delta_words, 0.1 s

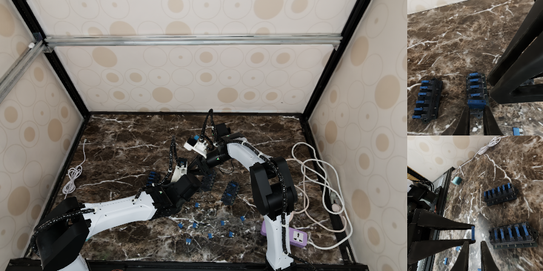R -64 788 449, -87 43 -23, 6 57 82, 15. L -96 811 418, 1 65 76, 98 14 -14, 15. Camera 929, -1 79 62, 100 1 0

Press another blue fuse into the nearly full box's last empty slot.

R right 0 tipaway 0 open 1 L right 1 down 2 tipaway 0 close 6
